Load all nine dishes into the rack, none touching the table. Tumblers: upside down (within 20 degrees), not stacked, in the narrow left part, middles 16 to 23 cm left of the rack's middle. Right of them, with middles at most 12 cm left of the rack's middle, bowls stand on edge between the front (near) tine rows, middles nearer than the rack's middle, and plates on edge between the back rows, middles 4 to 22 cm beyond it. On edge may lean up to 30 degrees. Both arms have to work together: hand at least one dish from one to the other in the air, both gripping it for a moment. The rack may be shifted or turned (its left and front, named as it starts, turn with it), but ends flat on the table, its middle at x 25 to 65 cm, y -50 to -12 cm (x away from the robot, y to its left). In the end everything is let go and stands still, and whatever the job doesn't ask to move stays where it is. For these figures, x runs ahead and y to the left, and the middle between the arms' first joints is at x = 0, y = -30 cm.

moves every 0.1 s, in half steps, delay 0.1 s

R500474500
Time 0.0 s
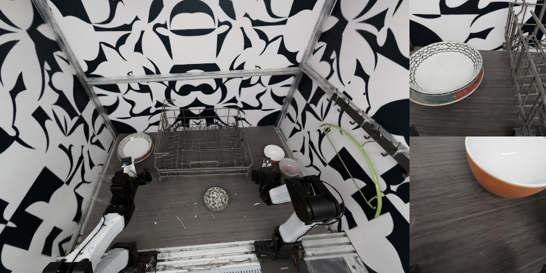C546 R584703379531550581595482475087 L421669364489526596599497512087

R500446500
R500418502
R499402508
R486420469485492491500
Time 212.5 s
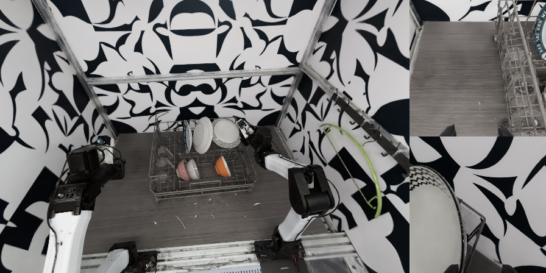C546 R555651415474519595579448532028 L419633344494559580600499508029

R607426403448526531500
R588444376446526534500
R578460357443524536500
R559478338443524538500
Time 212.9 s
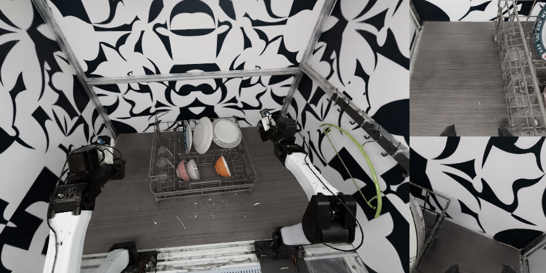C546 R573634401486531594590465525028 L419633344494559580600499508029

R550486327443526538500
R532496320447524539500
R520500317451524537500
R507510338456520533500
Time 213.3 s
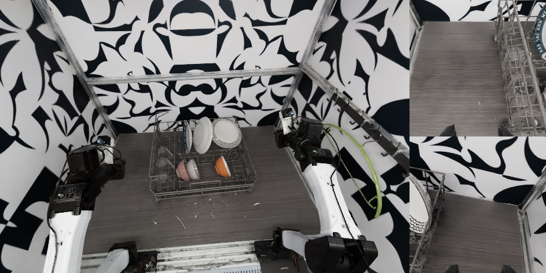C546 R582627378494547588598485515028 L419633344494559580600499508029

R497516362462516530500
R492522407470508522500
R490524443479504515500
R488516467485500509500
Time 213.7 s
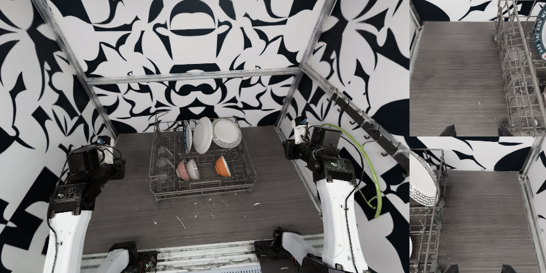C546 R583628363496558582600496508028 L419633344494559580600499508029

R489506479494498506500
R491500483496498504500
R493496486
R491494487
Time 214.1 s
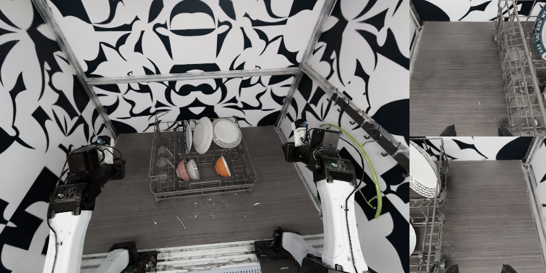C546 R583629361495561579600498507028 L419633344494559580600499508029

R495492490
R494494494
R498496498
hold
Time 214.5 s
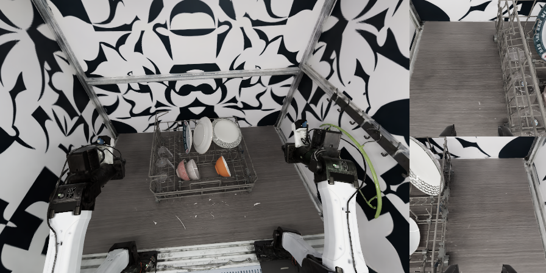C546 R582628360494561579600499508028 L419633344494559580600499508029

hold
hold
hold
hold
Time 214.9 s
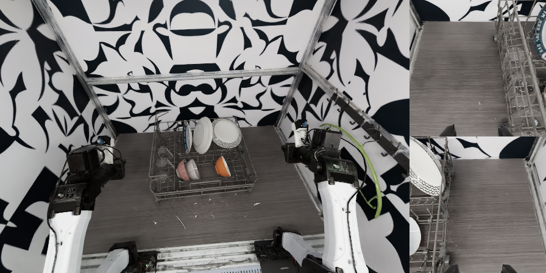C546 R582628360494560579600499508028 L419633344494559580600499508029

hold
hold
hold
hold
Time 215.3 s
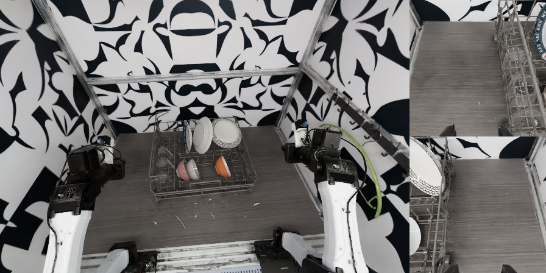C546 R582628360494560579600499508028 L419633344494559580600499508029

hold
hold
hold
hold
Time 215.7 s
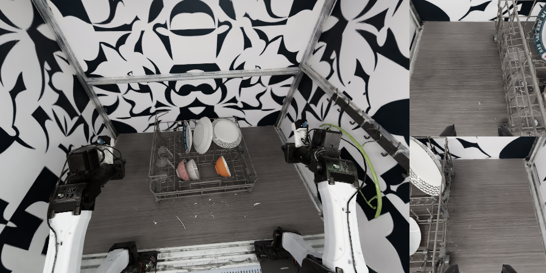C546 R582628360494560579600499508028 L419633344494559580600499508029

hold
hold
hold
hold
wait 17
done
